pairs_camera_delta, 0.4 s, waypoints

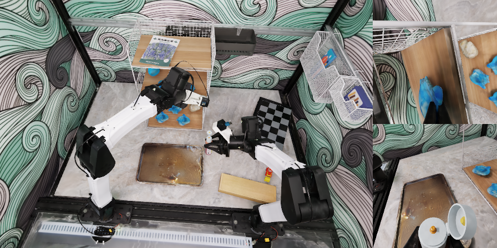R 89 79 829, -94 5 35, 23 -67 70, 28. L 4 -137 839, 33 -26 91, -26 90 35, 3. Camera 894, 1 -56 -83

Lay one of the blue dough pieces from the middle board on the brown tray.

R: position x=+0 y=+0 z=+0 rotation rx=-0.1 ry=+0.0 rz=+0.0 grip=-28 | L: position x=-1 y=-12 z=-18 rotation rx=+5.3 ry=+1.7 rz=-1.5 grip=-3
